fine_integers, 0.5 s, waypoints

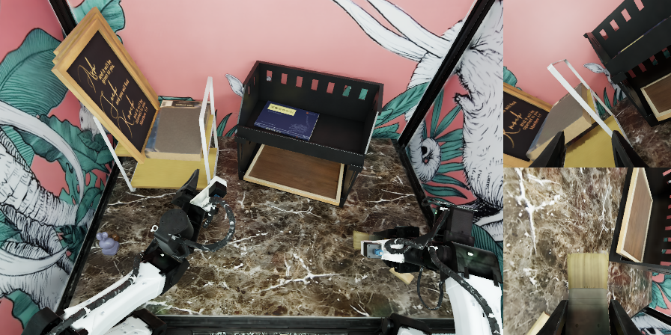R 204 -270 187, 52 39 -76, 83 -3 56, 37. L 338 177 274, 98 -17 8, -8 -76 -64, 46. Camera -120 52 880, 63 0 -77, 1 -100 0
20363,-26996,18704,19094,20859,10275,3726,33801,17745,27376,-17299,8018,-19871,4571

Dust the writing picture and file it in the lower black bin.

20348,-26927,18703,19099,20894,10225,0,35226,27500,29024,-20972,4826,-21237,4108
